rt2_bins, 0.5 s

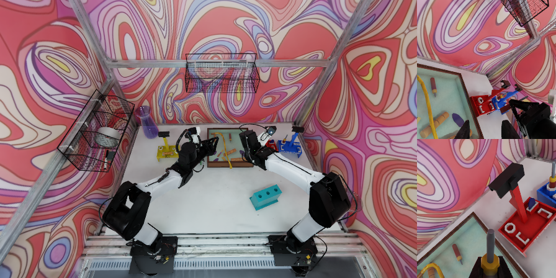R 433 -188 209, 82 -38 -43, -55 -73 -41, 13. L 397 32 255, 78 -62 -7, -39 -57 72, 27. Camera -122 58 885, 64 0 -77, -1 -100 -1

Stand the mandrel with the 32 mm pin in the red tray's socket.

0 165 111 94 64 135 118 234 129 128 128 128 128 128 180
